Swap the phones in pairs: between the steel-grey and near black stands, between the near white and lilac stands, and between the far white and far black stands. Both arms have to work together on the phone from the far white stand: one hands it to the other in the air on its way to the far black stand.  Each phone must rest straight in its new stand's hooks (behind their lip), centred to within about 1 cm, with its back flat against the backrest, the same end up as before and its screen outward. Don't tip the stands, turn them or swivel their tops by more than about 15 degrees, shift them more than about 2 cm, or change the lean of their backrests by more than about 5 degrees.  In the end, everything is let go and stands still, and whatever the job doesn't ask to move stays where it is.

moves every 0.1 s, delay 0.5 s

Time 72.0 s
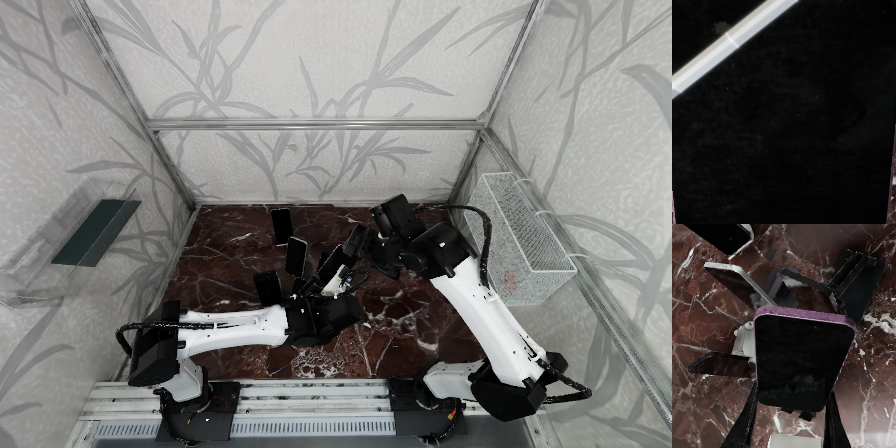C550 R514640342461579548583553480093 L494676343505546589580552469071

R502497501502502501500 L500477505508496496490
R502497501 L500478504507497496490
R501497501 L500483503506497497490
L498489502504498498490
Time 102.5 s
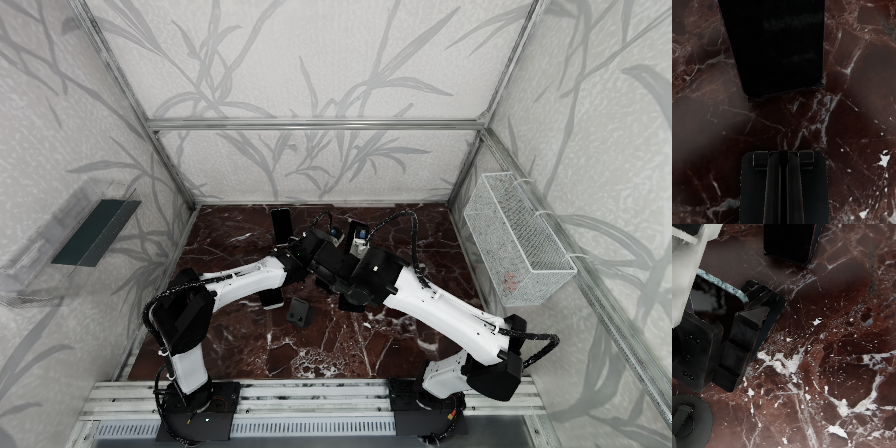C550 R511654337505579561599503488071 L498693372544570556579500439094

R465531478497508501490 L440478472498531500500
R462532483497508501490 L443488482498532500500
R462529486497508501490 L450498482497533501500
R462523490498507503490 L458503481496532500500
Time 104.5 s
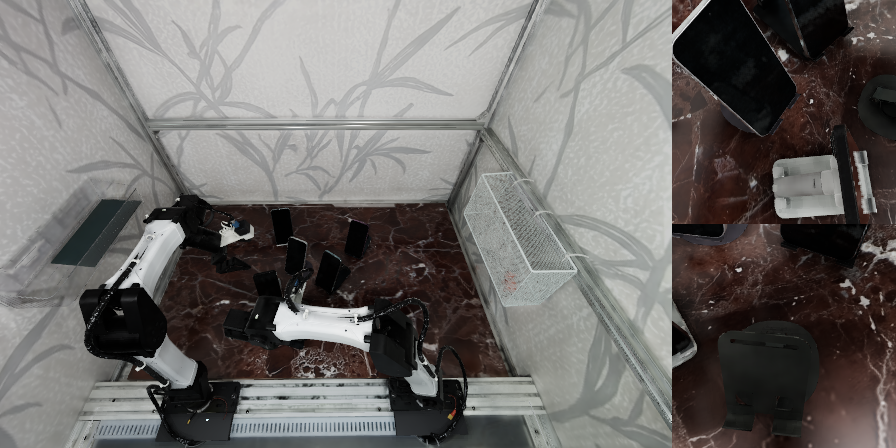C550 R471688325515581556596502472071 L435673363568572514516505401094

R500501492496500499490 L505499490493501493500
R501501493496500499490 L505499491493500493500
R502502493496500498490 L505499491493500493500
R502501493496500498490 L505499492494500494500
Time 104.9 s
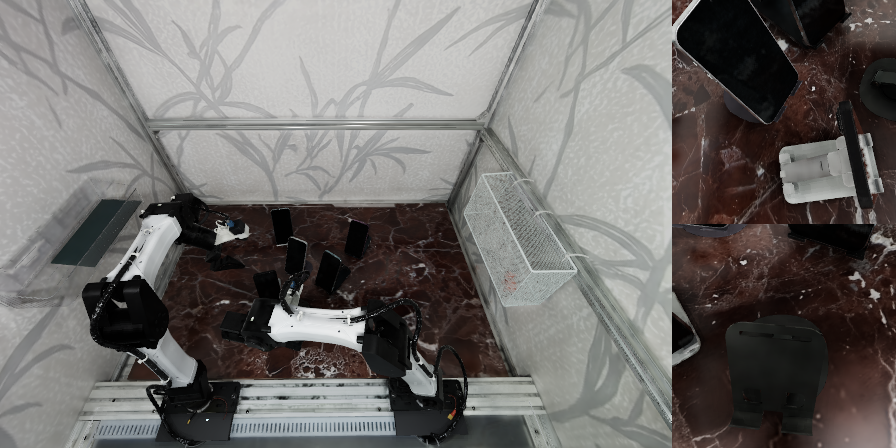C550 R470691325515581556596502471071 L432673364568572513512506401094

R503501495497500498490 L504499493495500496500
R503500497 L503499495497500498500
R503500499 L501500497
hold
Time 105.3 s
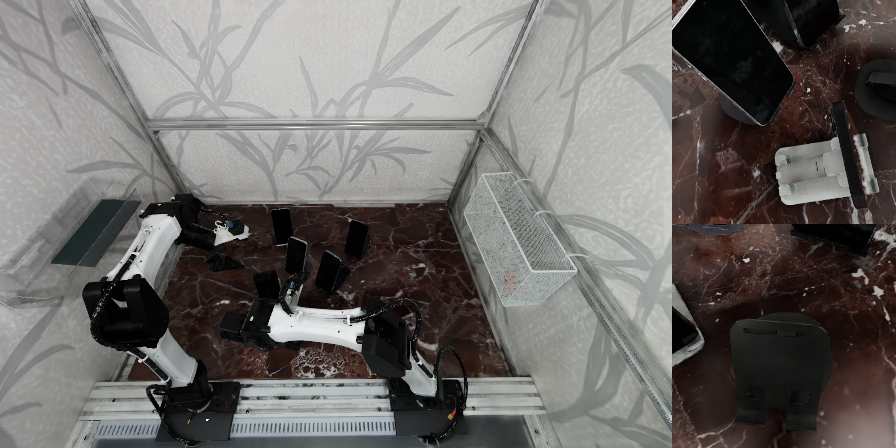C550 R469691324515582555596503471071 L432673363570571511511505401094

hold
hold
hold
R503493511498500500490
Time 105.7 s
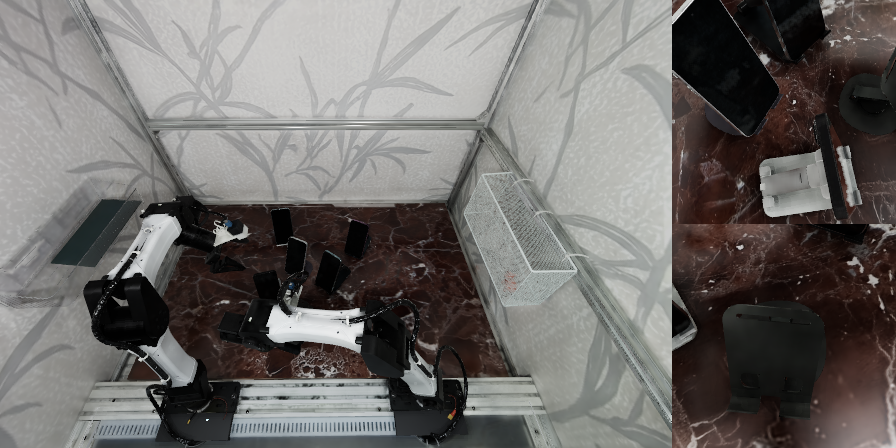C550 R469691323516583553596500471071 L433672362573568508511500401094

R507487521495500500490
R510481538492502501490
R514477553491504501490
R511484556492504503490
R505496551492502503490
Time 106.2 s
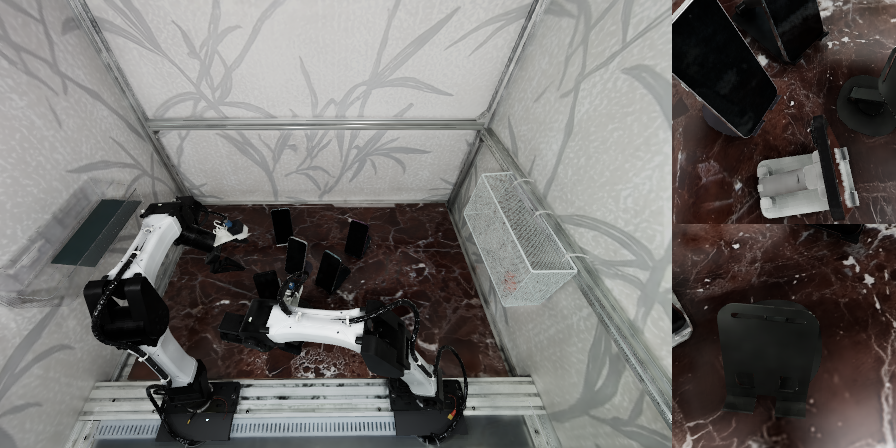C550 R470691323516583553596500471071 L433672361573568507511500401094

R503513534493500501490
R500521522494498501490
R497522507495498502490
R495521500497498503490
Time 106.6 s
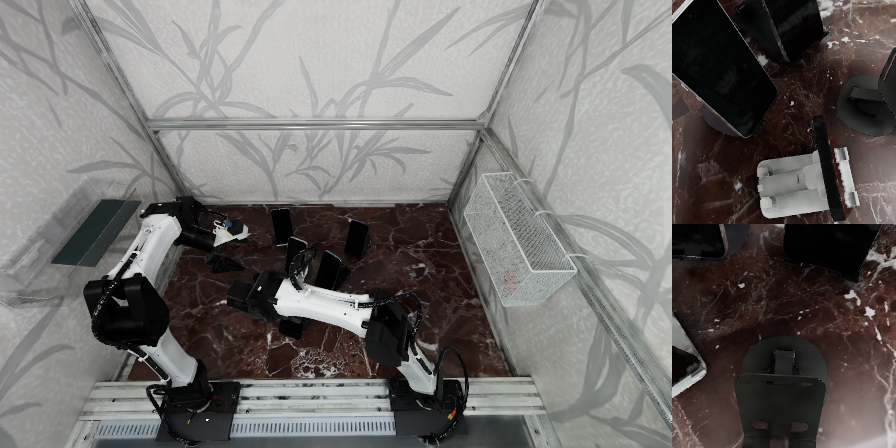C550 R471685333515587547594502466071 L433672361573568507511500401094

R494519498498498503490
R495516499498498502490
R495510500499498503490
R495507501499498503490
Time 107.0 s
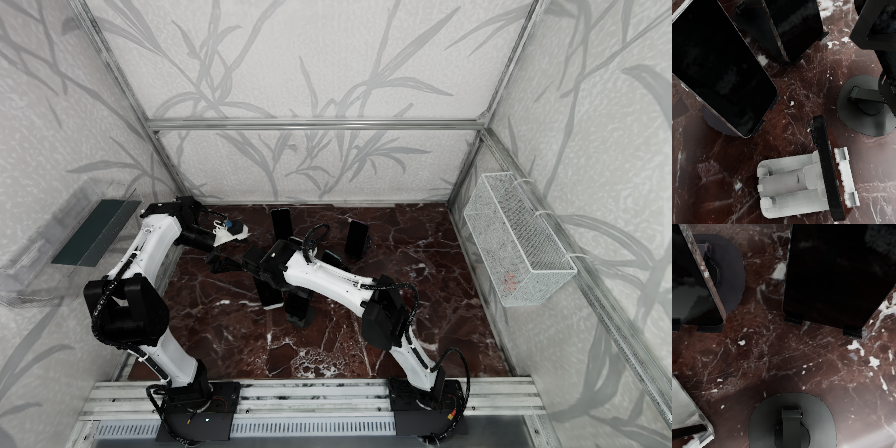C550 R475686348517590541592501460071 L433672361573568507511500401094

R498507501
R500505501500499501490
R500504502
R500502502
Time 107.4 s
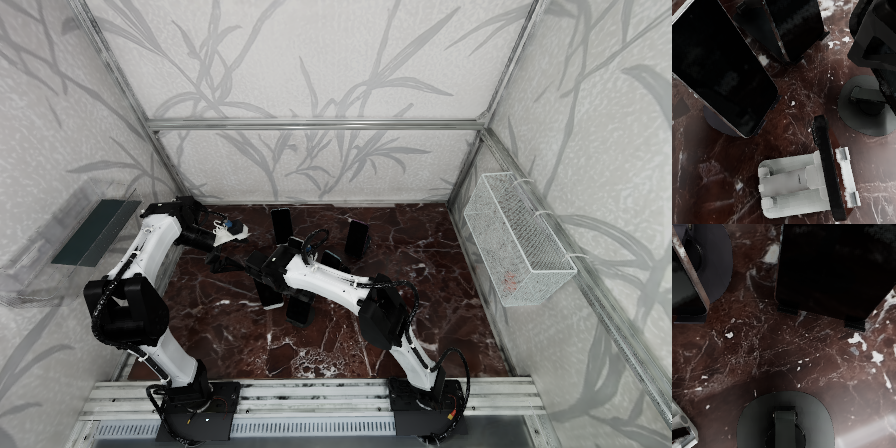C550 R475692347517591538592499460071 L433672362573568508511500401094

R499501502
R499501502
R499501502
R499501503
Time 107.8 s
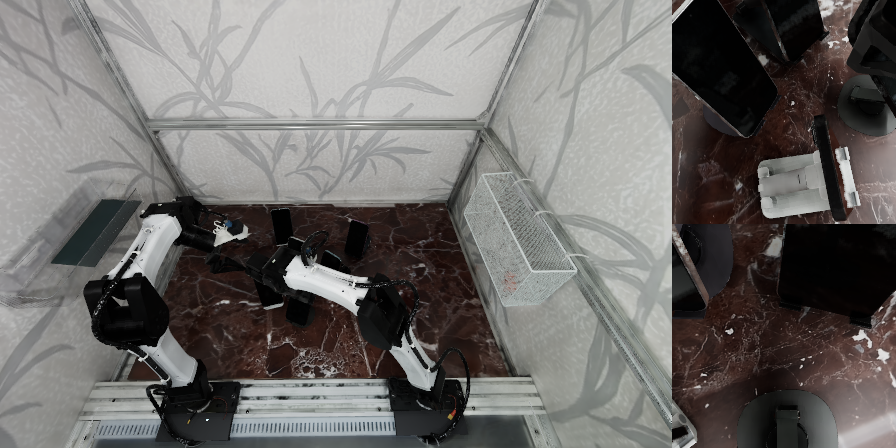C550 R475694347517591537592499461071 L433672362573568508511500401094

R500500502
R500498502
R500497501
R500497501
R500497501
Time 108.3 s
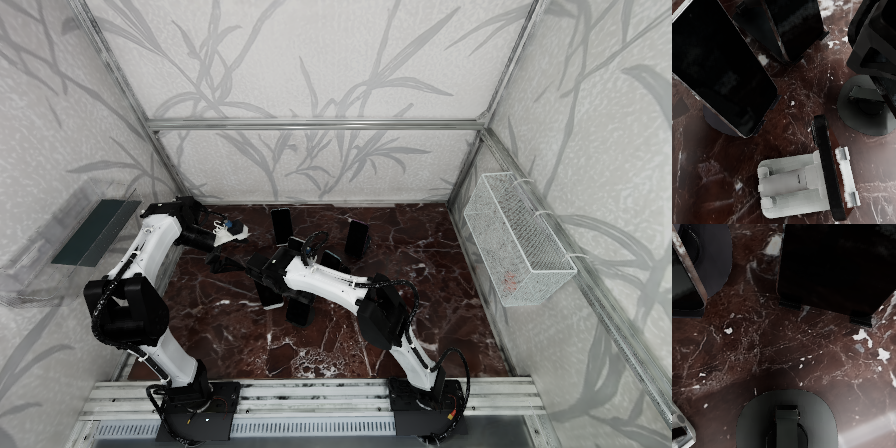C550 R475694347517592537592499461071 L433672361573568508511500401094

R500497501
R500497501
R500497501
R500497501
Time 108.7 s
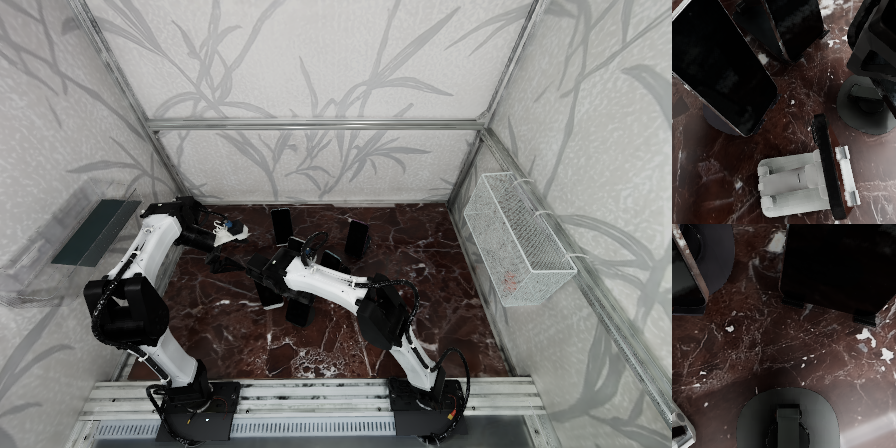C550 R475695347516592537592499462071 L433672361572568508511500401094

R500497501
R500498501
R500498501
R500498501
R500498500
R501498500
R501498500
R501498500
hold
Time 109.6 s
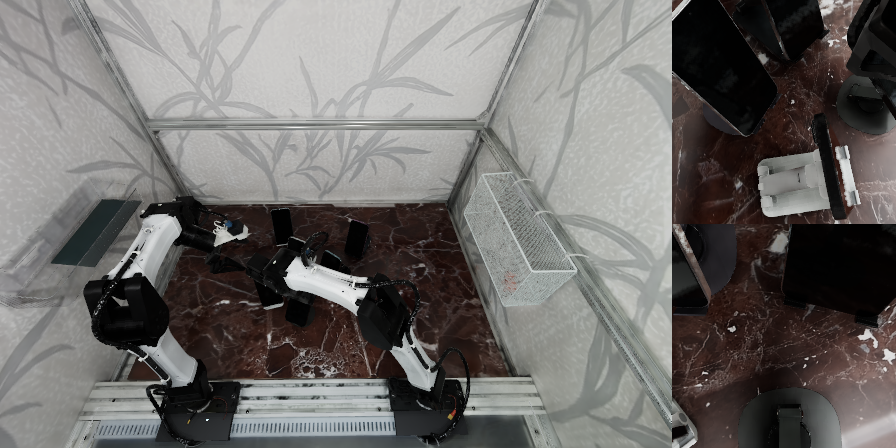C550 R475695347516592537593499462071 L433672361572569508511500401094

hold
hold
R501500500499500500523
R501500500499500500523
R500500499499500500518
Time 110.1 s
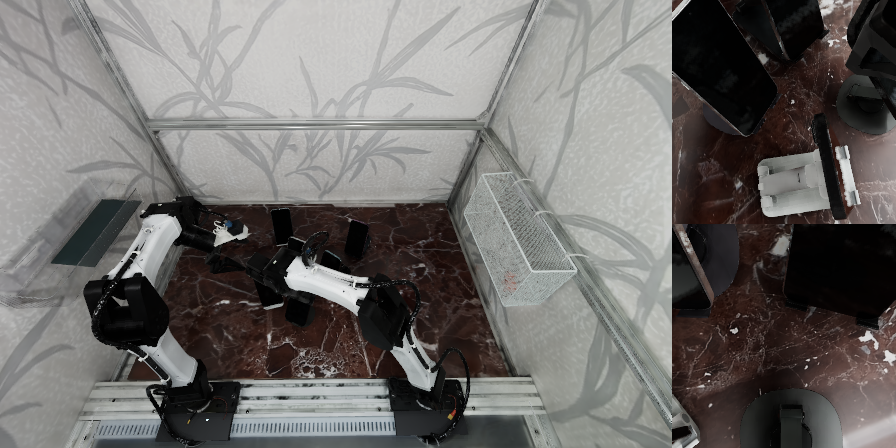C550 R474694347515591538593500462071 L433672361572569508511500401094

R499502499
R499503500
R499503500
R498498490499501499500
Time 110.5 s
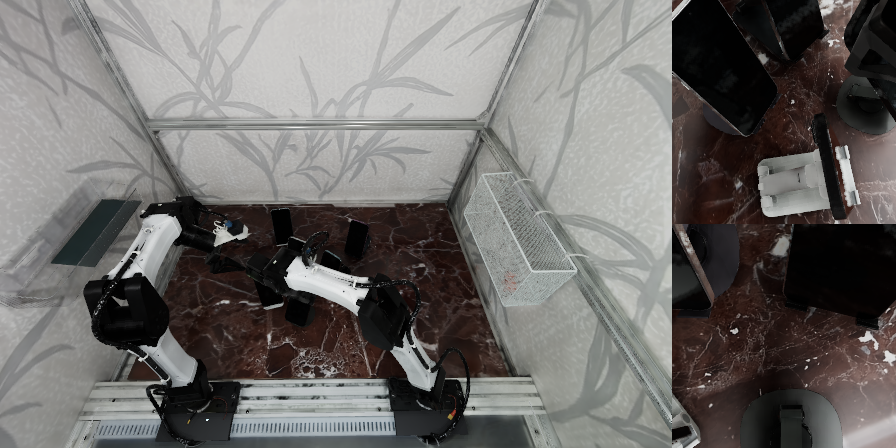C550 R474694347515591538593500462075 L433672361572569508511500401094

R498493481498502498500
R496487474501501497500
R493484469503500496500
R489483461508493495500
R486480458512488495500
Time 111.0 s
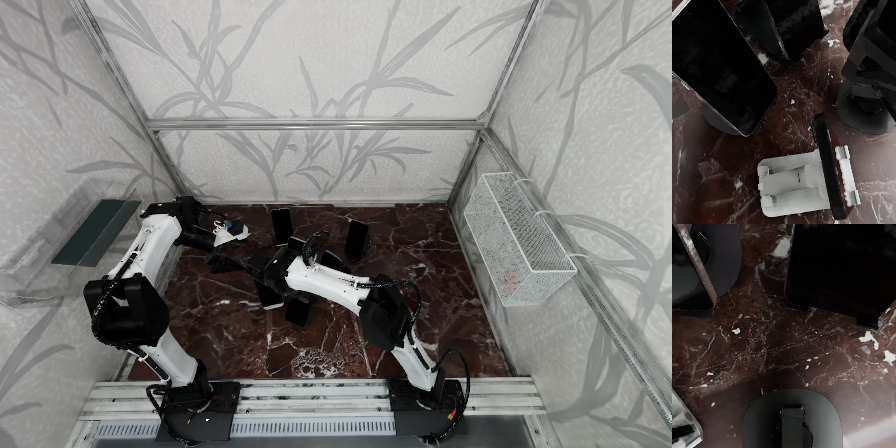C550 R475693347515591538592501462093 L433672361572569508511500401094

R491485462513486496500
R498488469513486498500
R506494479510490498500
R506498485507492498500
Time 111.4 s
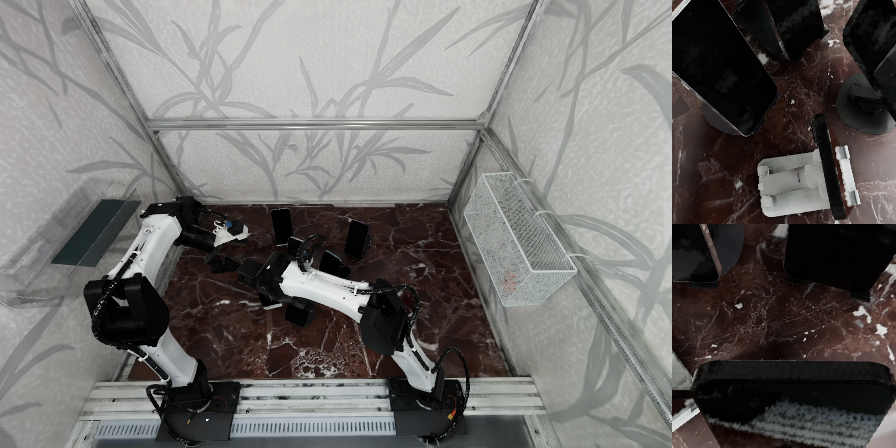C550 R472688340515591540593501463093 L433672361572569508511500401094

R503500493505495499500
R501502498503497499500
R499502499
hold
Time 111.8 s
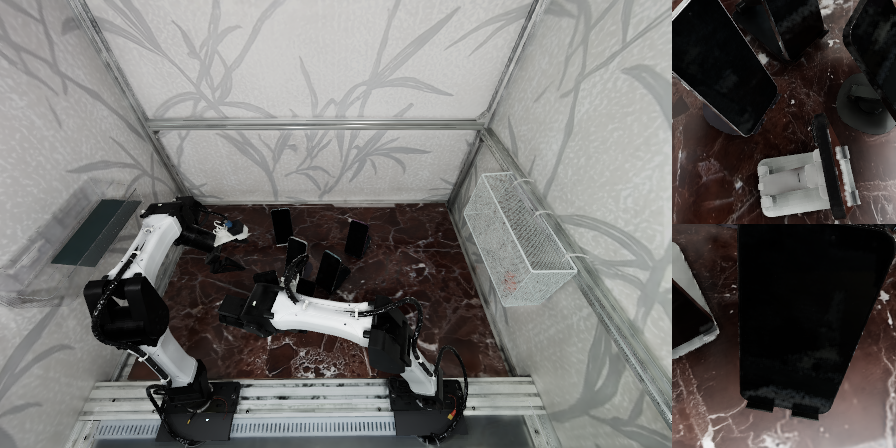C550 R468684325510585551598500479093 L433672361572569508511500401094

hold
hold
hold
hold
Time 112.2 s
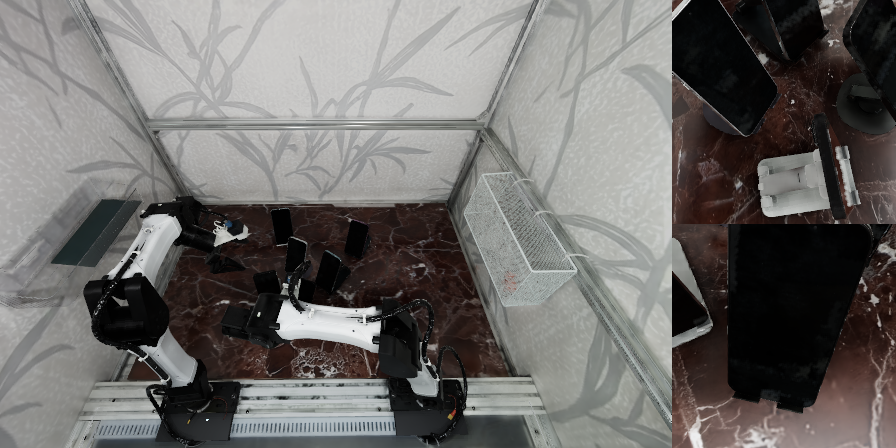C550 R470684323509584554599500483093 L433672361572569508511500401094

hold
hold
hold
hold
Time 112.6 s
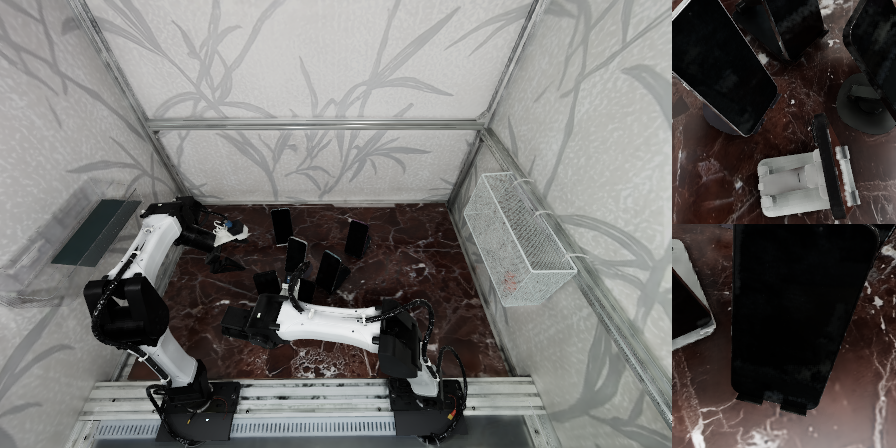C550 R470684323509583555599500484093 L433672361572569508511500401094

hold
hold
hold
hold
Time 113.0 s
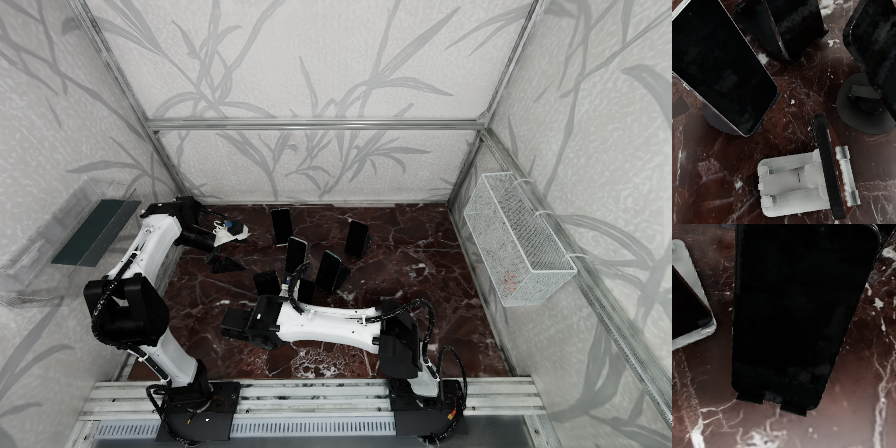C550 R469684323508583556599501484093 L433672361572569508511500401094

hold
hold
hold
hold
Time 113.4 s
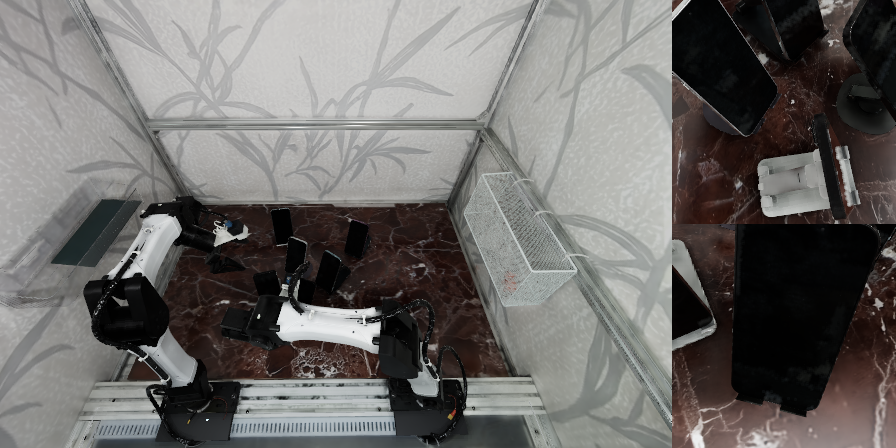C550 R469684323508583556599501484093 L433672361572569508511500401094

hold
hold
hold
hold
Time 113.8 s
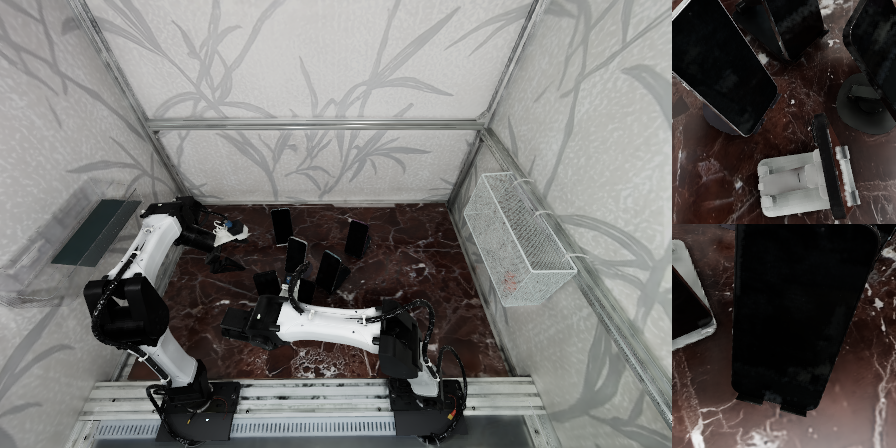C550 R469684323508583556599501484093 L433672361572569508511500401094

done
